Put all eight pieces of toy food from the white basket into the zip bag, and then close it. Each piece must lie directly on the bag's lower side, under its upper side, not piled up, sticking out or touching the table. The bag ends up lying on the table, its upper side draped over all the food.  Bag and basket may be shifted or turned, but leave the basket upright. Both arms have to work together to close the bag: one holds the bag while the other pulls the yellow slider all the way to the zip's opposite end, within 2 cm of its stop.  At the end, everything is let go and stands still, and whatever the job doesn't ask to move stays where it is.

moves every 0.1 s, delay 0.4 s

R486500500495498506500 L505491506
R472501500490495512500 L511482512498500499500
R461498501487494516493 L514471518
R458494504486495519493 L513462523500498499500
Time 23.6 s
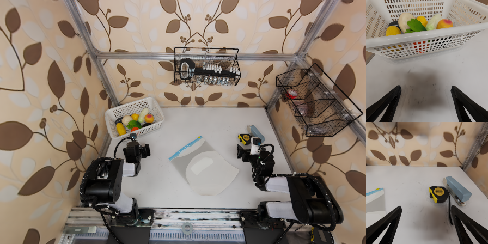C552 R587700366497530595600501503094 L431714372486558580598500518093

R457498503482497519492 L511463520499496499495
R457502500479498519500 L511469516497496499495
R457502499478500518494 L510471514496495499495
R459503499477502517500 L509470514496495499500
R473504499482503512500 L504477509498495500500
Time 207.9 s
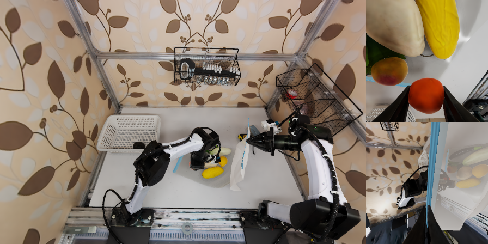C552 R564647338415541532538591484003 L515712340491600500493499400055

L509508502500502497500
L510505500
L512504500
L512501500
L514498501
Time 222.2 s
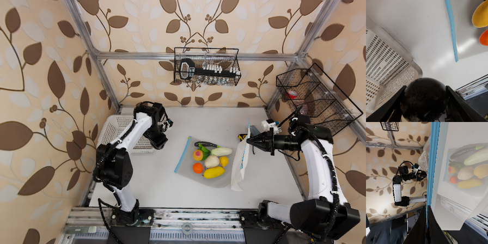C552 R564647338415541532538591485003 L467688358500600503567502426070

L526499489503518499500
L529502488502519499500
L521501491502515499500
L526505488501517500500
L528509487500519501500
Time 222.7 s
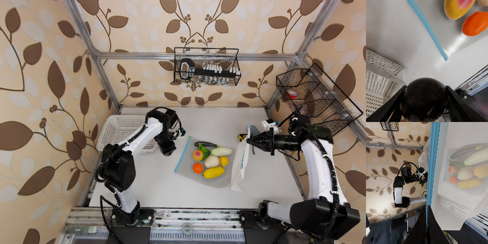C552 R564647338415541532538591485003 L477691353501600502548501412070

L522508491500515501500
L526511489500517501500
L528511489500519501500
L522508492501515500500
L523515492501517500500
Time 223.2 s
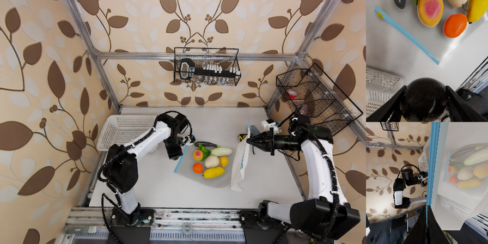C552 R564647338415541532538591485003 L488693347501600501526501404070

L523521494501518500500
L519522495501516500500
L513532496500513500500
L507535499501509499500
L505532502502507499500
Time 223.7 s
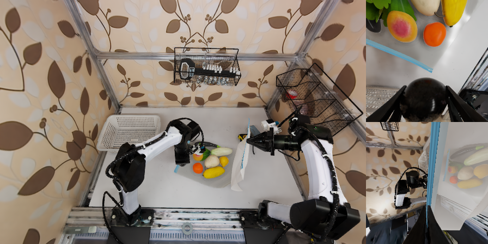C552 R564647338415541532538591485003 L498698343500600500506500400070

L505530504502504498500
L506526506503503498500
L504523505503501498500
L504519505503501498500
L506512504503501499500
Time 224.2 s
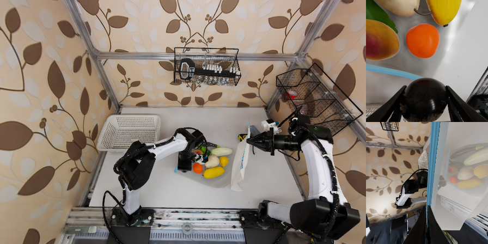C552 R564647338415541532538591485003 L500712340498600498493498400070

L510507504
L511505503
L510503504
L511500505
L512497507503498498500
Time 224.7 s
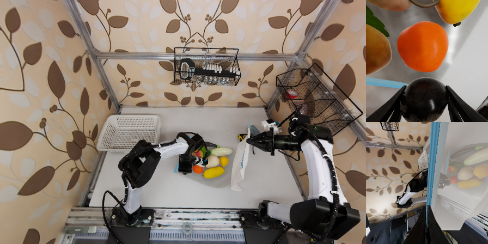C552 R564647338415541532538591485003 L502719340499600499492499400070

L513496507503498498500
L510496507503498498500
L507496506
L505496505
L505496505
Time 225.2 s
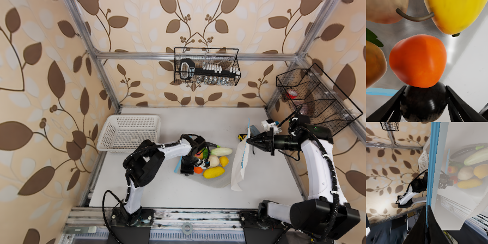C552 R564647338415541532538591485003 L504721339498600498490498400070

L505496505
L504496505
L504496505
L503497504
L502498503
L500498502
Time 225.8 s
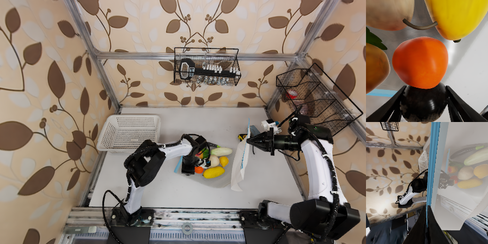C552 R564647338415541532538591485003 L505721340499600499491499400070

hold
hold
hold
L500499500500501501523
L499499500500501501523
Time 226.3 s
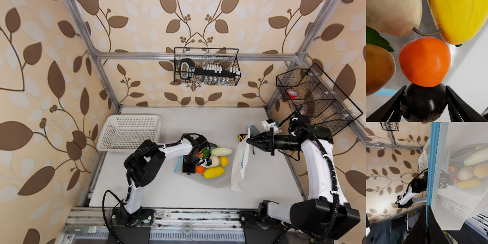C552 R564647338415541532538591485003 L506720341500600500492500400070

L499500499499500500514
L498501498
L498502498
L499502498
L499490498
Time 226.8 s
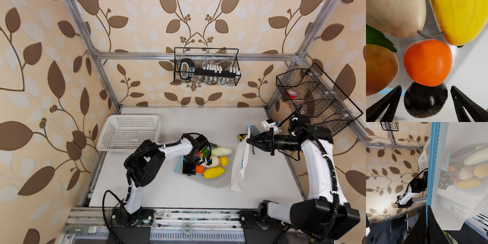C552 R564647338415541532538591485003 L507720342500600501492502400092

L499479498
L500467499499499499500
L500459499500498497500
L498458505501493492500
L497458512501488487500
L497467525502482484495
L497477536502479483495
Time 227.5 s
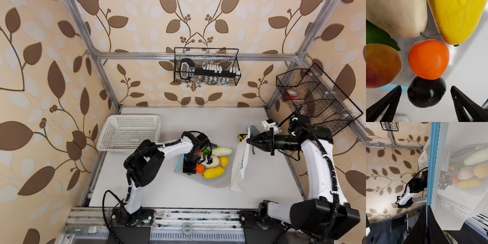C552 R564647338415541532538591485003 L507715342499600501492501400092

L500485541502479482493
L504487546504480480493
L508488534504486484493
L509489537505487484493
L509491540505486483493
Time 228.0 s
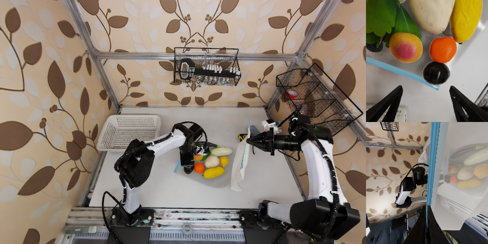C552 R564647338415541532538591485003 L503707351511599502512501401086

L509493536504489485493
L506494542504487484493
L507494545505487483493
L508493541505489484493
L507492545506489483493
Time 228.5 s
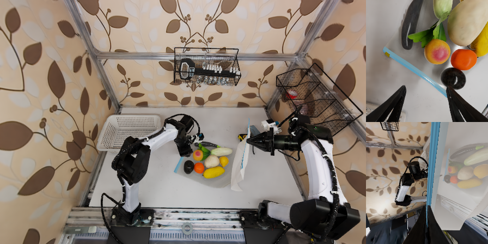C552 R564647338415541532538591485003 L502705364525596510531501405073

L507491548507489482493
L508491546507490482493
L508495547508490481493
L510498545508491480493
L511498542508493481493
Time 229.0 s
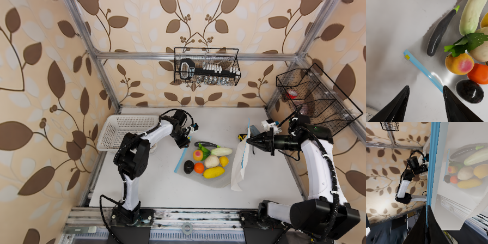C552 R564647338415541532538591485003 L501706377536592517545499411060

L512503532508495482493
L513505522507497484493
L513507515507499486493
L512507512506499488493
L509506512506499489495
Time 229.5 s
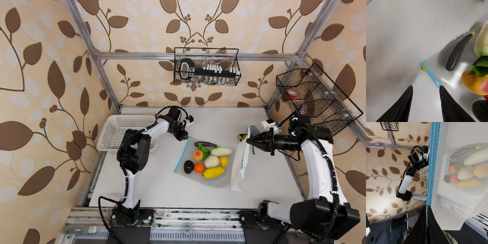C552 R564647338415541532538591485003 L501709390548584526555494417047

L508504511505499490500
L507503511505500490500
L506503511505500491500
L506504509505500491500
L505502508504500492500
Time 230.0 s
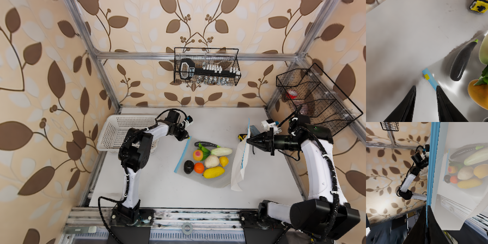C552 R564647338415541532538591485003 L504714392555578530556492418037

L504499507504500493500
L503496507504500494500
L502495506503500495500
L502496505503501496500
L502496504503501496500
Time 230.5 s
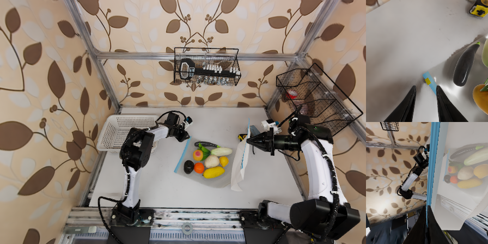C552 R564647338415541532538591485003 L505716393558575531556490418037

L502497504502501496500
L502498502502500497500
L502499502
L501500500
hold
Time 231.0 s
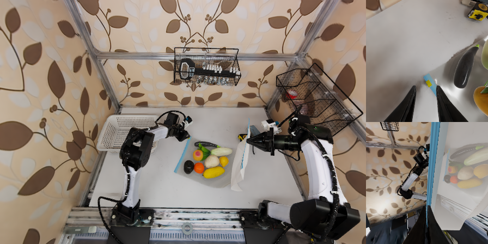C552 R564647338415541532538591485003 L505715394561573533556490418037

hold
hold
hold
R496500502
R493499503500500499498
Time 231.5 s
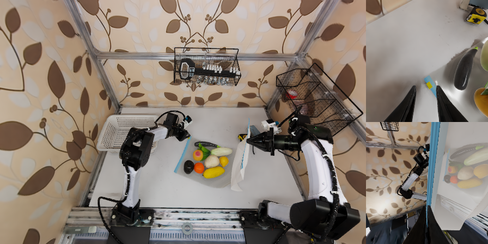C552 R564647338415541532538591485003 L506715395562571534556490418037

R488499506500501497498
R484500507500501496498
R480501509499501495498
R479502512498502495498
R476504516498503494498
R474505518498505493498
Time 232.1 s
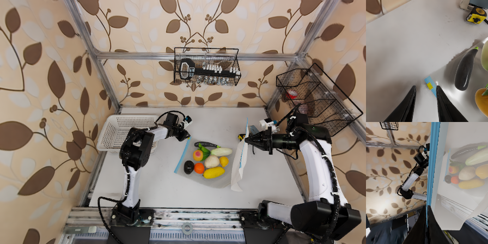C552 R560646339415542531540591485003 L506715395562571534556490418037

R471507520498505491498
R470508522498506490498
R469511526497507489498
R468511529497507488498
R468512530498508487498
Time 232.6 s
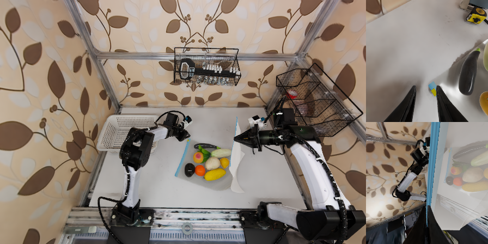C552 R549648341417550526547587483003 L506715395562571534556490418037

R468512529499507487498
R469514527500507487498
R470516527500507487498
R472519527501507487498
R474521527501507486498
